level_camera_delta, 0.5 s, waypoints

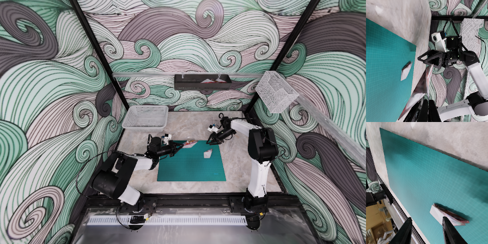R 191 729 415, -70 69 -19, 67 72 18, 40. L -6 667 361, 90 22 38, 19 -98 10, 1. Camera 800, 0 76 65, 100 0 0

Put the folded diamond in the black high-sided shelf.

R470456499505527532501 L471472491501506497499
